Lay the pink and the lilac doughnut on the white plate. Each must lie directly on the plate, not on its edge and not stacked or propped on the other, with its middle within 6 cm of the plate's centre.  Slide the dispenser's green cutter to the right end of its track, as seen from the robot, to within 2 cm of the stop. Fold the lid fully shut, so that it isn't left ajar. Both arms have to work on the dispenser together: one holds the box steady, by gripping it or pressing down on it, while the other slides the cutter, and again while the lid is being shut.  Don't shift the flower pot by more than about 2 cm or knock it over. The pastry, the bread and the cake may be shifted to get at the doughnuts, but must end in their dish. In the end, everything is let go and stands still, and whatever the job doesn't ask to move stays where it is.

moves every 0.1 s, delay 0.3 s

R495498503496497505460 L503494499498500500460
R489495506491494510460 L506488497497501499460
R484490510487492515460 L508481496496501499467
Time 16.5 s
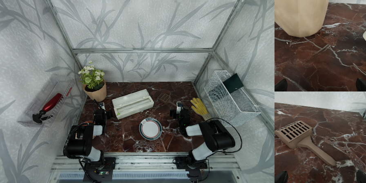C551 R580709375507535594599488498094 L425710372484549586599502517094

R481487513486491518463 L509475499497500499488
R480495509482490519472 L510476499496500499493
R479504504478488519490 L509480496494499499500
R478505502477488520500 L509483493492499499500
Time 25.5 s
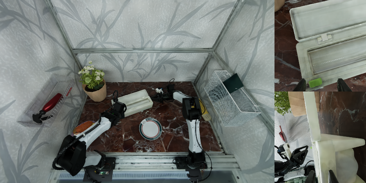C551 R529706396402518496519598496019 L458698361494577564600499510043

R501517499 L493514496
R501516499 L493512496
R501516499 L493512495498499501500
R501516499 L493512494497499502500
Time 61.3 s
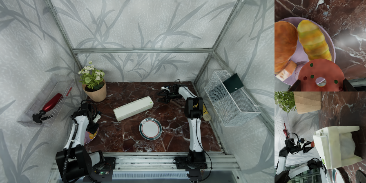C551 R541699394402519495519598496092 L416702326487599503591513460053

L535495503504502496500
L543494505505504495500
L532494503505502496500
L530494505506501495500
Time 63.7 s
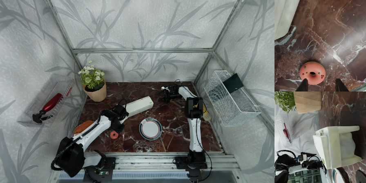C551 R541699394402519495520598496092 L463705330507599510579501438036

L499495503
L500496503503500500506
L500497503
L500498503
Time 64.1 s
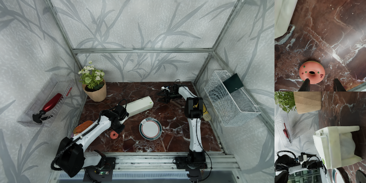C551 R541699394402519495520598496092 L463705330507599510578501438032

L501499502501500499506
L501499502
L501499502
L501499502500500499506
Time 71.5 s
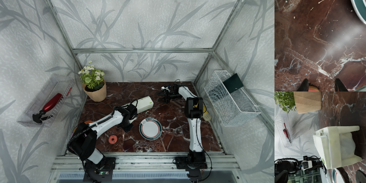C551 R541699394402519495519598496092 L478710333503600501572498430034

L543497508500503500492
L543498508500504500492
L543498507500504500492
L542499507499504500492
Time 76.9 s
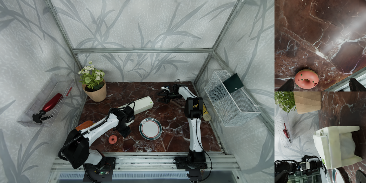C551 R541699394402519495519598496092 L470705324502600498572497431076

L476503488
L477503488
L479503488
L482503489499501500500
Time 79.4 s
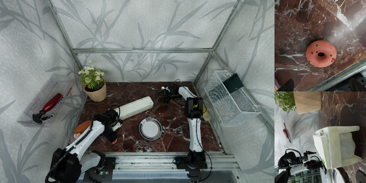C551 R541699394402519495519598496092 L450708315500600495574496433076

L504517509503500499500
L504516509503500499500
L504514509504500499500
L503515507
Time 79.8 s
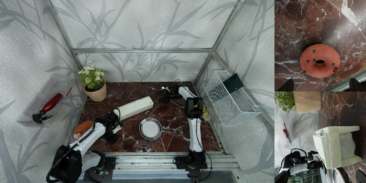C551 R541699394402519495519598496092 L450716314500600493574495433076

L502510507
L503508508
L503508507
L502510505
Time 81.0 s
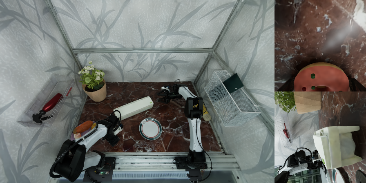C551 R541699394402519495519598496092 L450724315501600496574496433076

L501502503
L500501502
hold
hold
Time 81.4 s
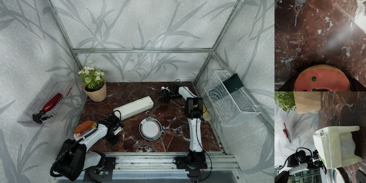C551 R541699394402519495519598496092 L450725316501600496574496433076

hold
hold
L500500500500500501495
L500500499500500500495
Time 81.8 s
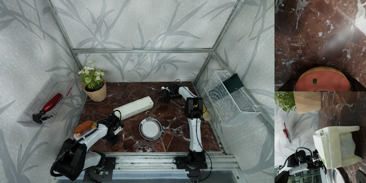C551 R541699394402519495519598496092 L451725316502600497574497433076

L499500500500499500492
L499500500500499500492
L500499500500500500492
L500499500500500500492
L500499500500500500492
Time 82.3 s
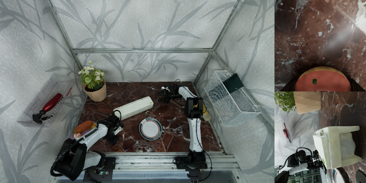C551 R541699394402519495519598496092 L451725316501600496574496433070

L500499500500500500492
L500499500500500500492
L500499500500500500492
L500499500500500500492
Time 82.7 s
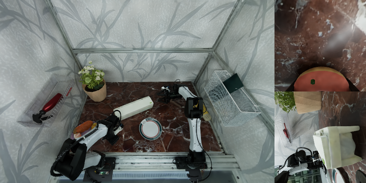C551 R541699394402519495519598496092 L450725316501600496574496433057

L500499500500500500495
L500499500500500500495
L500499500500500500506
hold
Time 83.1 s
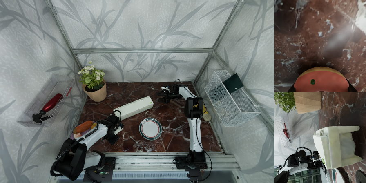C551 R541699394402519495519598496092 L450725316501600496574496433053

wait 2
L501488501
L501477502
L511461506
L520450509
L530462509499502501500
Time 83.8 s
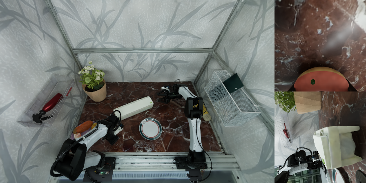C551 R541699394402519495519598496092 L450724316501600496574496433053

L535478507497501501500
L536494505495501502500
L538498509496500502500
L541496514499500500500
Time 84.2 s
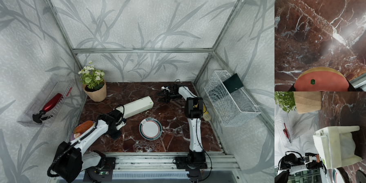C551 R541699394402519495519598496092 L458710321503600500572498430053

L544496516500501499500
L544498516501501499500
L545499516501501499500
L545500517501501499500
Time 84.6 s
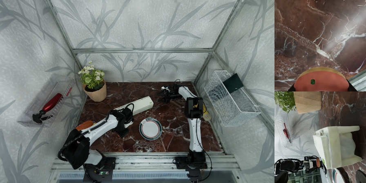C551 R541699394402519495519598496092 L470709323500600496569497428053

L545501517501501499500
L545502517500502499500
L545503516
L544503515500502500500
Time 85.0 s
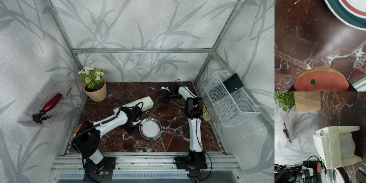C551 R541699394402519495519598496092 L484709328500600496566497425053

L544504513499502500500
L543505512499503501500
L542506512499503501500
L541508512499503501500
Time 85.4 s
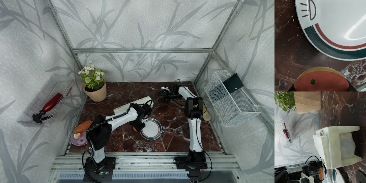C551 R541699394402519495519598496092 L499709334501600497564497423053

L537508510499502501500
L527507507
L522507505498501502500
L518506504498501502500
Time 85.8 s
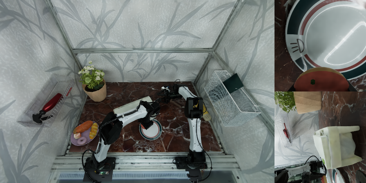C551 R541699394402519495519598496092 L513710339501600498561497421053

L519507504
L516508502498501502500
L513508500498501502500
L512507500
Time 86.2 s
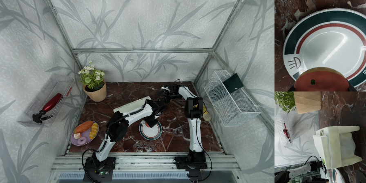C551 R541699394402519495519598496092 L521711343501600498560497420053

L510507500
L510507501499501501500
L510508500
L510508500
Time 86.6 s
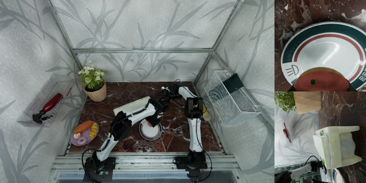C551 R541699394402519495519598496092 L525711344501600497559497419053

L508508500
L505508499
L502507498
L503507499
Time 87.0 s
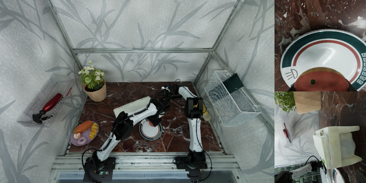C551 R541699394402519495519598496092 L528711345501600497558497419053

L503507499
L503507499
L503506499
L502504499
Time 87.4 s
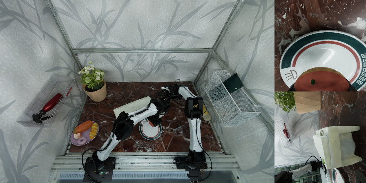C551 R541699394402519495519598496092 L528712344500600497558497419053

L502501500
hold
hold
hold
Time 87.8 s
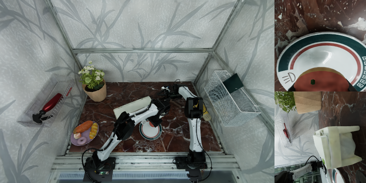C551 R541699394402519495519598496092 L528713344499600496558497419053

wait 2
L501508498
L501514497
L501519495
L501519494
L501516497
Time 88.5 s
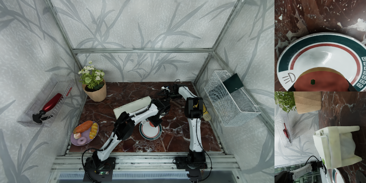C551 R541699394402519495519598496092 L529714344500600497558497419053

L502513499
L500513500
L499513500
L499514499
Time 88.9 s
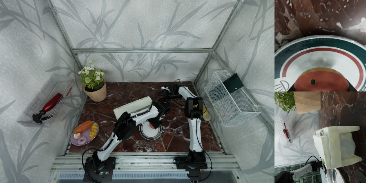C551 R541699394402519495519598496092 L529718343499600496558497419053

L498513499
L498510499
L498508499
L498507498
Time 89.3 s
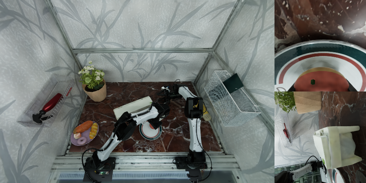C551 R541699394402519495519598496092 L529721343500600497558497419053

L497507498
L497506498
L498503499
hold
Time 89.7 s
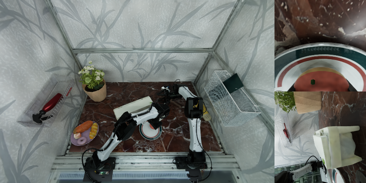C551 R541699394402519495519598496092 L529722343501600497558497419053

hold
hold
L500500500499501500522
L500500500499501500522
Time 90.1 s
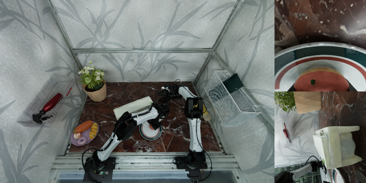C551 R541699394402519495519598496092 L529723343500600497558497419053

L500500500500501500514
hold
hold
hold
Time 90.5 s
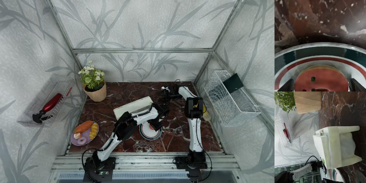C551 R541699394402519495519598496092 L529723343500600496558497419074

L499484500
L498468499
L484452495500497500500
L472441492501494500500
L458449488501491501500
L451460488502488501500
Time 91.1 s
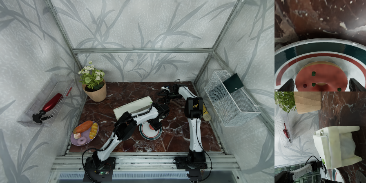C551 R541699394402519495519598496092 L528721342499600496558497419075

L448476491501486502500
L462487497501488501500
L466489500503488500500
L465487500505487499500
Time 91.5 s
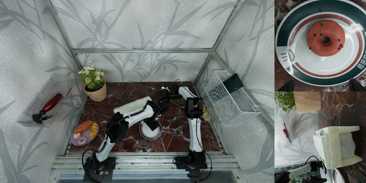C551 R541699394402519495519598496092 L517709337498600495563498422075

L458484498505486500500
L468483502506488499500
L468484503506488499500
L464488500506488500500
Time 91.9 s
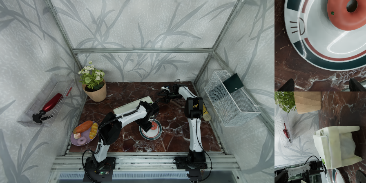C551 R541699394402519495519598496092 L504709334494600492571498429075

L456489497505486501500
L465487500505489500500
L466487501506489500500
L463489499505488501500
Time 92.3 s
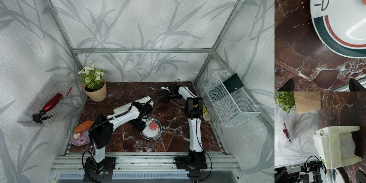C551 R541699394402519495519598496092 L493707332494600493578500437075

L454491496505486502500
L464490498505489501500
L463491498505489501500
L461492496504489502500
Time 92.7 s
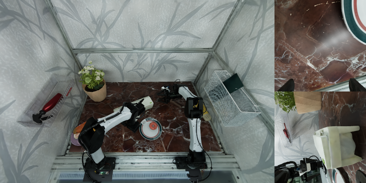C551 R541699394402519495519598496092 L482705330494600494584502446075

L453493494503487503500
L463492496504490503500
L462493494503490503500
L459495492502490503500
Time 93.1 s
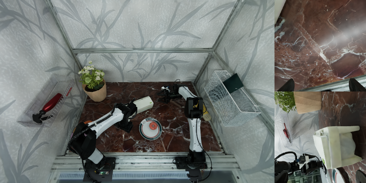C551 R541699394402519495519598496092 L472704329494600495589503455075

L451495490502488504500
L461494492502492504500
L462495491502493504500
L459497490502493504500
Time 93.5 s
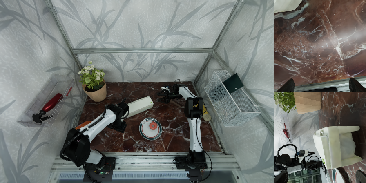C551 R541699394402519495519598496092 L459703327494600495595505468075

L451498488502490505500
L461496490502493504500
L462496490501494504500
L460498489501494504500
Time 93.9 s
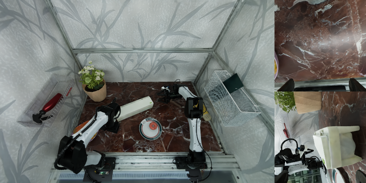C551 R541699394402519495519598496092 L449702325493600495597506477075

L453499487501491505500
L464498489501494504500
L464498490501495504500
L462499490501495504500
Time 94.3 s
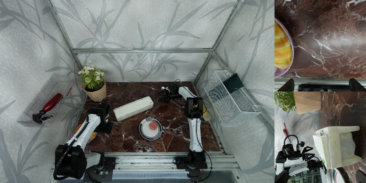C551 R541699394402519495519598496092 L434702322491600496599508490075

L454500488501492505500
L464499492502495505500
L465499494502496505500
L462499494502495504500
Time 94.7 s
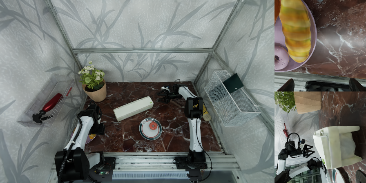C551 R541699394402519495519598496092 L422703319491599494600510501075

L456499492502492504500
L463499494502495504500
L469498497502497505500
L472497499502498505500
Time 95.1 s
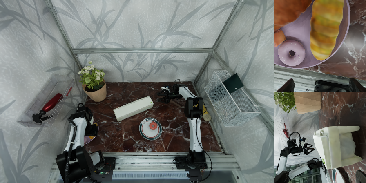C551 R541699394402519495519598496092 L413703316490599493599511509075

L473497499502497505500
L474496500502497505500
L477494502503498505500
L479493503503498505500
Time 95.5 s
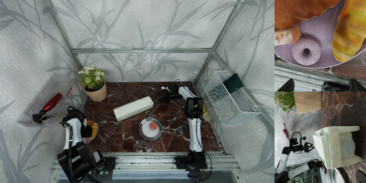C551 R541699394402519495519598496092 L403704313489599492598512517075

L481492503503498505500
L482492503503498505500
L482492502503498505500
L482492502503497505500
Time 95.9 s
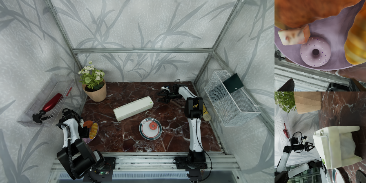C551 R541699394402519495519598496092 L398705312490599491597512521075

L485492503503498505500
L488492504502499505500
L490492504502500505500
L491492503502499504500
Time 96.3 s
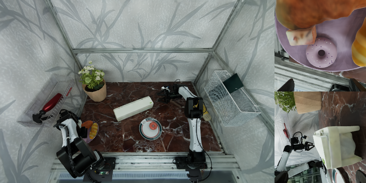C551 R541699394402519495519598496092 L395705311489599492597512523075

L491492503502499504500
L491492503502499504500
L493494502502499504500
L495496501501500503500
L498497500
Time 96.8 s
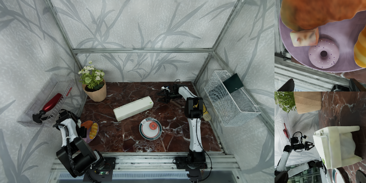C551 R541699394402519495519598496092 L394705312488599492596514523075

L499498500
L499498501
hold
hold
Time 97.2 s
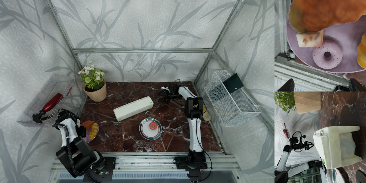C551 R541699394402519495519598496092 L392704312486599492596516523075

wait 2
L500515500
L499527500500500501500
L500529498
L502531497
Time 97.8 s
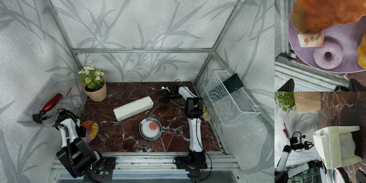C551 R541699394402519495519598496092 L392703312485599493596516524075

L500529499
L501526498
L502525497
L502522497
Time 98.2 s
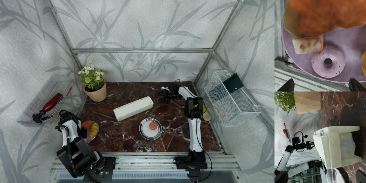C551 R541699394402519495519598496092 L392709312483598494596518524075

L503523496
L504519495497500498500
L504518494497500498500
L505517494497500498500
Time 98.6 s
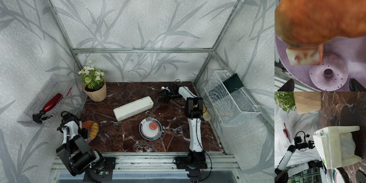C551 R541699394402519495519598496092 L391714313482598495595518524075

L506519493497500498500
L506520493497500498500
L506519494497500498500
L505516494497500497500
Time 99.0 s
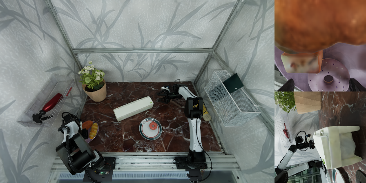C551 R541699394402519495519598496092 L390717314481598496595519524075

L505513494497500497500
L506511493497500497500
L506511493497500497500
L507511493497500497500
